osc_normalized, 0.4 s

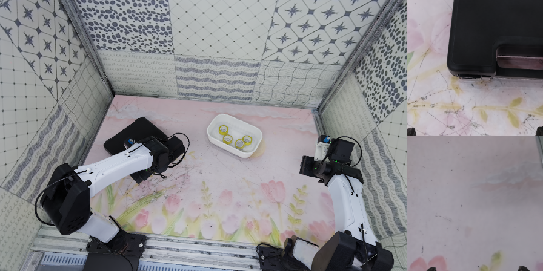R 305 -386 150, 55 -8 -83, -14 -99 0, 55. L 261 250 136, 34 54 -77, 83 -56 -2, 93. Camera -106 -6 886, 57 4 -82, 9 -100 1

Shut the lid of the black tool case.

done
